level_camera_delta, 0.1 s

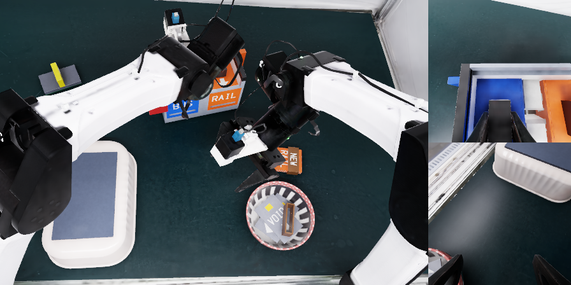R 82 608 241, -59 71 -39, -55 1 84, 78. L -24 598 450, -19 73 66, 96 0 28, 22. Camera 714, 8 90 44, 100 -9 0

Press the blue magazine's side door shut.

R500500500500500500500 L502509499501500500478
